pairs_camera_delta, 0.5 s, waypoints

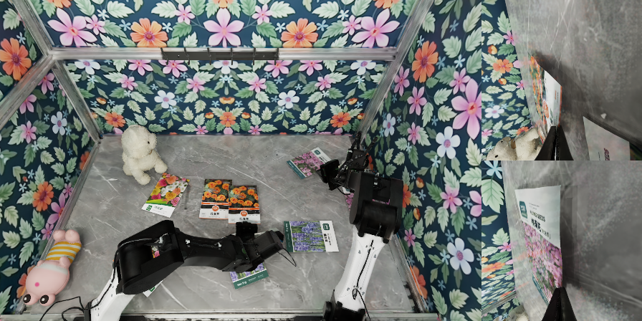R 308 43 1082, -37 -11 92, 31 92 24, 1. L 15 214 921, -2 -32 95, -3 95 32, 3. Camera 885, 0 -63 -77

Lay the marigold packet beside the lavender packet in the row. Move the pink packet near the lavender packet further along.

R: position x=-1 y=-2 z=+0 rotation rx=+1.0 ry=-1.4 rz=-0.1 grip=-1 | L: position x=+3 y=+1 z=+5 rotation rx=-0.5 ry=+1.2 rz=-0.4 grip=-3
